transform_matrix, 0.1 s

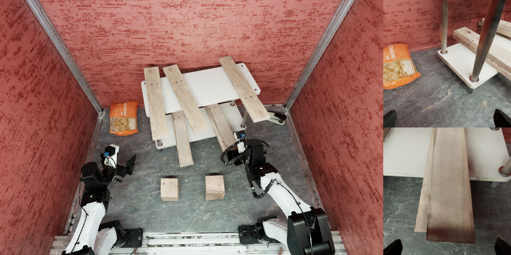R 348 -224 144, 75 23 -62, 29 -96 0, 91. L 314 280 190, 89 -37 -27, -38 -93 1, 93. Camera -99 -18 1005, 56 0 -83, -3 -100 -2
right matrix: 0.591 0.291 0.753 0.348 0.179 -0.957 0.229 -0.224 0.787 0.000 -0.617 0.144; gripper: 0.091
left matrix: 0.255 -0.376 0.891 0.314 -0.090 -0.926 -0.366 0.280 0.963 0.013 -0.270 0.190; gripper: 0.093

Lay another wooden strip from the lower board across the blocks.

right matrix: 0.538 0.298 0.788 0.376 0.168 -0.954 0.247 -0.217 0.826 0.000 -0.564 0.156; gripper: 0.093
left matrix: 0.255 -0.376 0.891 0.314 -0.091 -0.927 -0.365 0.280 0.963 0.012 -0.271 0.190
